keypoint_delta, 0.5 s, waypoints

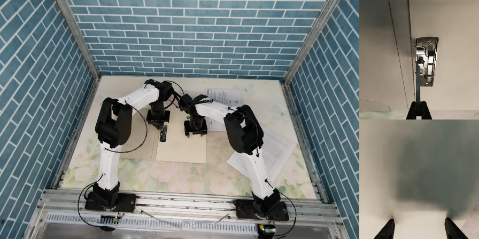R 66 891 517, 1 100 0, 99 -1 10, 59. L -105 836 526, -1 99 -13, 100 0 -7, 7. Camera 906, -1 82 57, 100 1 0

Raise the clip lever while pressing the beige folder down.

R498502496497501496505500500 L499503499513500493483500494
